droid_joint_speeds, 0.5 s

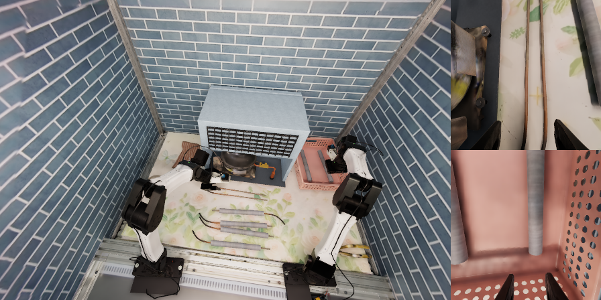R joints -23 131 117 -61 6 -26, 456 -519 96, 18 -19 -97, 1 -98 19, 31. L joints -21 105 71 -32 31 72, 355 79 98, 13 -59 -79, -97 9 -23, 52. Camera -92 29 906, 64 3 -77, 4 -100 0

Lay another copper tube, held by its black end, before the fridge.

[0.06, -0.44, -0.41, -0.05, -0.13, -0.27, 0.65, 0.00, 0.00, 0.00, 0.00, 0.00, 0.00, 0.43]
